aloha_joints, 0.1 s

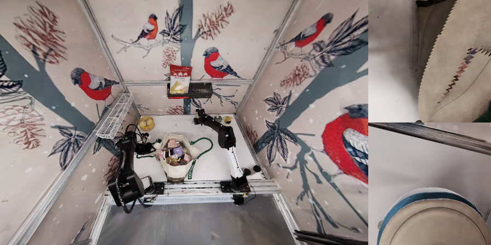R joints 21 142 119 -25 5 3, 601 -92 62, 64 15 -75, 26 -97 3, 61. L joints 21 70 58 -73 37 18, 220 280 174, 25 -53 -81, -5 -84 54, 10. Camera -120 59 884, 65 -1 -76, -2 -100 0
[0.359, 1.227, 1.010, -1.277, 0.641, 0.315, 0.11, 0.374, 2.483, 2.078, -0.433, 0.091, 0.050, 0.67]

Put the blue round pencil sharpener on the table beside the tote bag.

[0.359, 1.227, 1.010, -1.277, 0.641, 0.315, 0.05, 0.370, 2.521, 2.071, -0.260, 0.071, 0.052, 0.23]
